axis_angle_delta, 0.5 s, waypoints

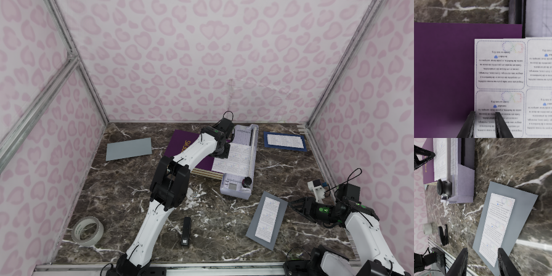R 201 -266 111, 48 59 -65, -13 -68 -72, 35. L 478 -5 77, 37 -14 -92, -28 -96 3, 24. Camera -112 101 889, 65 -5 -76, -5 -100 3

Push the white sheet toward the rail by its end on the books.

right position: 0.0 0.0 0.0; rotation: -0.63 -0.16 -0.76 0.1; gripper: 3.5
left position: -1.9 -1.2 -3.2; rotation: 0.46 0.84 -0.30 4.0; gripper: 2.4
